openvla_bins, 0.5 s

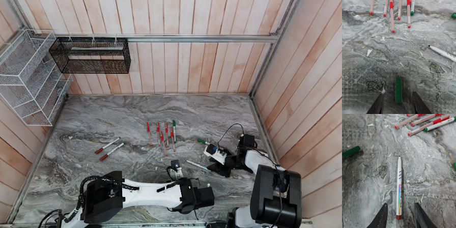R 178 224 883, -65 24 72, 40 -70 59, 38. L 17 281 833, -15 -8 99, 98 -14 14, 40. Camera 878, 0 -64 -77

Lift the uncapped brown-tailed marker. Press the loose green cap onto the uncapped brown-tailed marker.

108 140 152 127 128 127 76 128 144 155 128 127 127 85
